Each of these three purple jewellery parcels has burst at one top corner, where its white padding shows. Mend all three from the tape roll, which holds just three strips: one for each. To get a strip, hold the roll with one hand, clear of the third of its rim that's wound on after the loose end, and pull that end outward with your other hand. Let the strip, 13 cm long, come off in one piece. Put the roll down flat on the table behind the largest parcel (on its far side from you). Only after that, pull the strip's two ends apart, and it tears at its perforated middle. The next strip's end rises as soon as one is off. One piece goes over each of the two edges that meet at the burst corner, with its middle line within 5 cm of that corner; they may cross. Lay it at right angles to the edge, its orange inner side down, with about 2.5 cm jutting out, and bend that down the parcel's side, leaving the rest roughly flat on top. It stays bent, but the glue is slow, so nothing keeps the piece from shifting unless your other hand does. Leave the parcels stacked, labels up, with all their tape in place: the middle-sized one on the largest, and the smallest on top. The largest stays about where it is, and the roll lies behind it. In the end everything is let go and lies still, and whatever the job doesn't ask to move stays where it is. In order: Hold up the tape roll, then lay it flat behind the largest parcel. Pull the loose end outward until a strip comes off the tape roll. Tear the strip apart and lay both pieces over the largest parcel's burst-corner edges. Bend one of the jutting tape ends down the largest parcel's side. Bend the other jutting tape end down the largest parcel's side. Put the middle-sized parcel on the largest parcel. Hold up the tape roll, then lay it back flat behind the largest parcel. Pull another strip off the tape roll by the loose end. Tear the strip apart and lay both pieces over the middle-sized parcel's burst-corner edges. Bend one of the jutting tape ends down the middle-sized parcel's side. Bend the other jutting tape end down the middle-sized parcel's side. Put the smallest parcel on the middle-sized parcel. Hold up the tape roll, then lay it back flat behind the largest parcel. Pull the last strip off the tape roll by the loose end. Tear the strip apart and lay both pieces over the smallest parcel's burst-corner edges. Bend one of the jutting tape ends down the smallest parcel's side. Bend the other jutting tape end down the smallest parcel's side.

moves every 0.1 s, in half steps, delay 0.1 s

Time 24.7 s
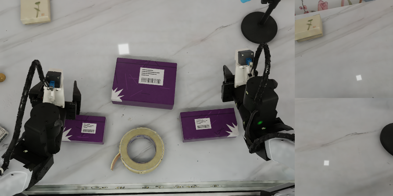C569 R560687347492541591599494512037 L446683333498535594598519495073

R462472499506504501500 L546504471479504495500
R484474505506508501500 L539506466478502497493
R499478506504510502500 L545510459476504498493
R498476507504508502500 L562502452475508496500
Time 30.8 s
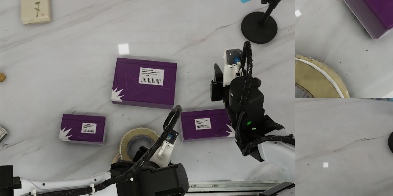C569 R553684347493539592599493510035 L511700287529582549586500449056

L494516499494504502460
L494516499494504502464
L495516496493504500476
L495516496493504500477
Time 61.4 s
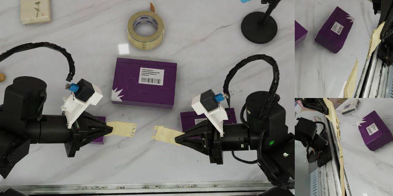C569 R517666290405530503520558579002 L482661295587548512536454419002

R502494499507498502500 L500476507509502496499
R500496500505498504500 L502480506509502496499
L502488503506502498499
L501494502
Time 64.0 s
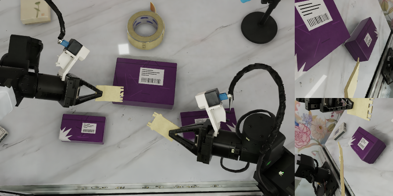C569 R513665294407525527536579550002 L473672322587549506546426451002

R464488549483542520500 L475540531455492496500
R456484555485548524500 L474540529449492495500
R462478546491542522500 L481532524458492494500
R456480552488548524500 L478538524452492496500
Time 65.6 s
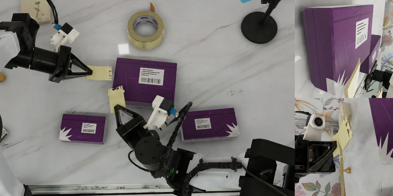C569 R481681317448520583516598487002 L465683339588547494546412493002

R502506526495538526500 L500506493493500500500
R503508520495532521500
R501514514497528517500
R498516511498526514500
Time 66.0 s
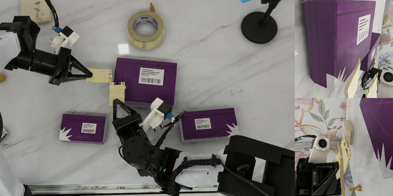C569 R481682321457518589505598483001 L465684338588546493546411496002

R500512507498522511500
R499512506500518510500
R502514503500514507500
R501518502501512504500
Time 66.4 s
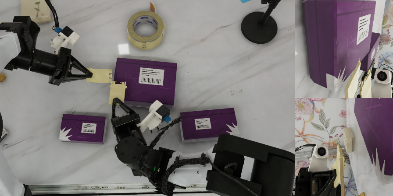C569 R481684322463517591499598481002 L465684338588546493546411496002

R500512500500510503500
R499506498501508502500
R499502498502508503500
R499502498501508502500
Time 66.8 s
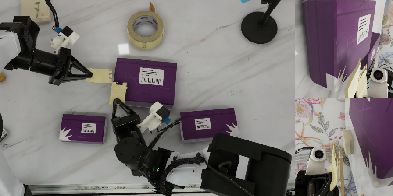C569 R481686322464517592498598481002 L465684338588546493546411496002

R499504498501508502500
R499504498500508500500
R500506497502506499500
R502506499
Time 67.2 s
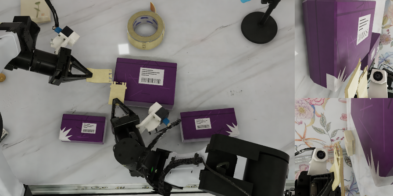C569 R480685322465516592496598482002 L465684338588546493546411496002

R503506500
hold
hold
R497496500
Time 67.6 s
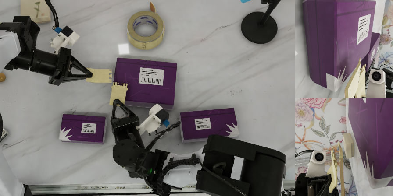C569 R481686322467516593497598482002 L465684338588546493546411496002

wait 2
R501510504498500501500
R503520508
R503528510497502500500
R503528510
R503520510
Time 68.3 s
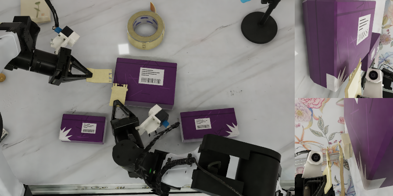C569 R481690322468517593499598481002 L465684338588546493546411496002

R503514510
R503514510
R503518510498500504500
R503518510
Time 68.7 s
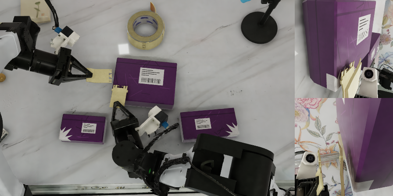C569 R481692322468517593498598481002 L465684338588546493546411496002

R503512510
R502506509
R503504508
R503504508
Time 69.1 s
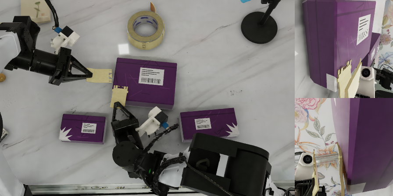C569 R481693323468517593498598481002 L465684338588546493546411496002

R503506508
R503506508
R502506506
R502504503
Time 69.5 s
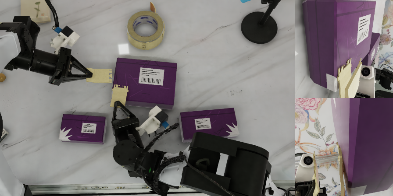C569 R481693323468517593497598481002 L465684338588546493546411496002

hold
hold
hold
hold
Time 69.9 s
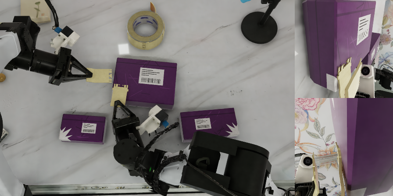C569 R481693324467517593496598481002 L465684338588546493546411496002

hold
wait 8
R500500500499502498529
R500500500499502498529
R497498492500500500519
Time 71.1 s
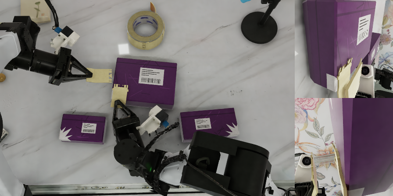C569 R481694324467518593497598480020 L465684338588546493546411496002

R494494482
R494490475
R495490474
R496490471
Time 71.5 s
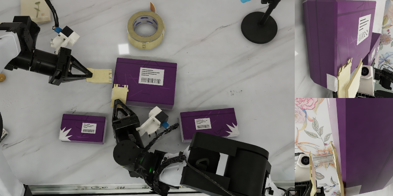C569 R481694322467518593497598480029 L465684338588546493546411496002

R499486476
R501484477
R501482477
R499478481
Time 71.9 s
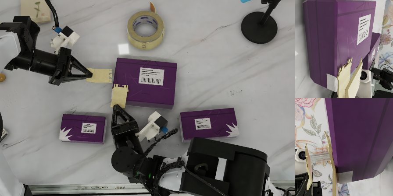C569 R480695319467519593498598479029 L465684338588546493546411496002

R498476484
R500476490
R500476493
R500476493
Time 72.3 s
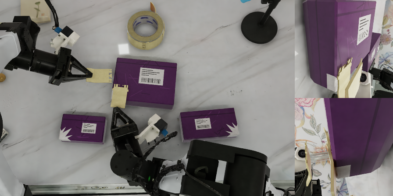C569 R480695318467519593498598479029 L465684338588546493546411496002

R500476493
R498480494
R499488496
hold
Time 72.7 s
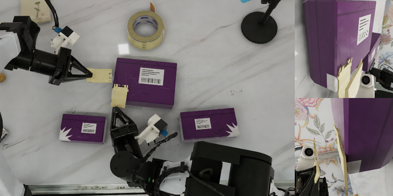C569 R480692317467517593496598480029 L465684338588546493546411496002

hold
hold
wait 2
R499490496 L508496497499502498500
R500480493 L514492492499506498500
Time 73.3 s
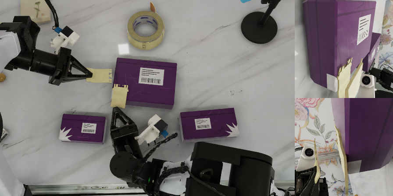C569 R480692317468517593497598480029 L465684338588546493546411496002

R500464487497496500500 L525486484496510495500
R502456486496492498500 L537480475495514494500
R504468492488482491495 L546484471492518493500
R502486496484470485495 L551490468492520493500
